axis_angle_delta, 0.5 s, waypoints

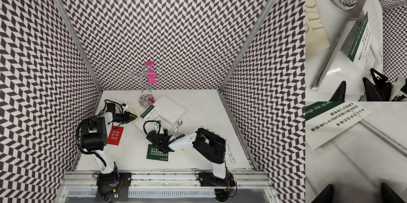R 301 27 36, 82 3 -58, 9 -99 7, 65. L 383 209 82, 30 -84 -46, -6 -50 87, 30. Camera -108 61 881, 63 1 -78, 0 -100 -1

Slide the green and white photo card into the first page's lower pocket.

right position: -0.6 -0.3 -1.3; rotation: -0.47 0.82 0.34 3.2; gripper: 6.5
left position: -3.2 -0.8 2.8; rotation: 0.43 -0.85 -0.29 28.3; gripper: 1.3
